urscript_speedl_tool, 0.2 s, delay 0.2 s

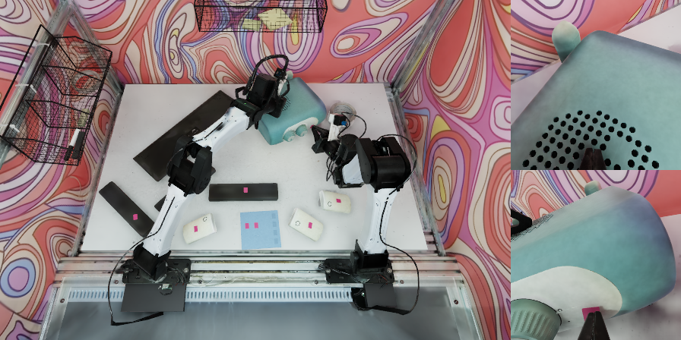R 207 882 626, -46 16 87, 84 38 38, 0. L 74 820 710, 44 58 68, 84 0 -54, 0. Camera 945, -1 89 46, 100 1 0

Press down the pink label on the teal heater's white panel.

speedl(in_tool([0.004, 0.004, -0.010, 0.00, 0.00, 0.00]), a=5) # right
rq_move(255) # right
speedl(in_tool([0.002, -0.005, 0.001, 0.00, 0.00, 0.00]), a=5) # left
rq_move(255) # left
